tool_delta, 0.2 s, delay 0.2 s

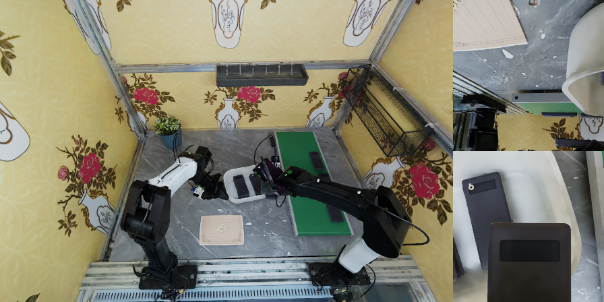R 175 746 428, 5 86 50, 100 -1 -9, 47. L -16 740 375, 64 74 -21, 26 4 97, 3. Camera 871, -1 77 64, 100 2 0

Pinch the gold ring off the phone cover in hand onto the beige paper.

R525529528503498494456 L521475498498510503497
